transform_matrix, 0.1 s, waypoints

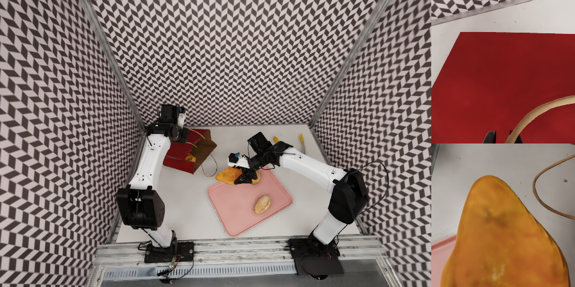R 264 19 177, -11 71 -69, 99 6 -10, 68. L 438 259 263, 63 -9 -77, -23 -97 -8, 8. Camera -112 116 881, 62 -2 -78, -3 -100 0
right matrix: 0.034 0.993 -0.114 0.264 0.697 0.058 0.715 0.019 0.716 -0.103 -0.690 0.177; gripper: 0.068
left matrix: 0.745 -0.227 0.627 0.438 -0.223 -0.971 -0.086 0.259 0.628 -0.076 -0.774 0.263; gripper: 0.008

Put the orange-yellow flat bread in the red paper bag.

right matrix: 0.260 0.958 0.121 0.288 0.644 -0.265 0.718 0.036 0.720 -0.109 -0.685 0.205; gripper: 0.064
left matrix: 0.747 -0.225 0.625 0.438 -0.221 -0.971 -0.085 0.260 0.627 -0.075 -0.776 0.263; gripper: 0.007
